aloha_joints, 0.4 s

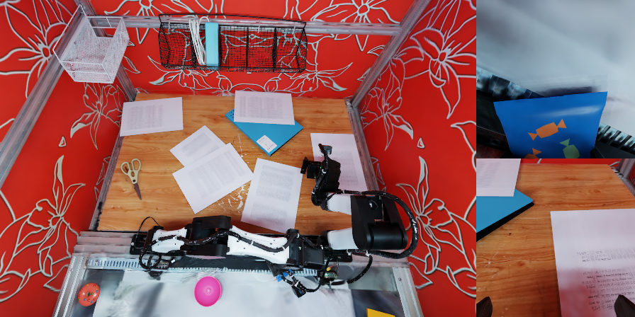R joints 3 84 16 39 8 1, 351 -312 69, 87 -11 -48, -9 -99 5, 95. L joints -94 133 104 -62 4 58, -46 -137 13, -6 -1 -100, -48 88 2, 53. Camera -121 23 939, 47 0 -88, 3 -100 2
[-1.645, 2.316, 1.818, -1.074, 0.069, 1.004, 0.55, 0.057, 1.459, 0.282, 0.682, 0.137, 0.020, 0.99]

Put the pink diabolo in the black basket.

[-1.618, 2.159, 1.796, -1.177, 0.063, 0.970, 0.44, 0.138, 1.384, 0.265, 0.606, 0.006, -0.030, 0.99]
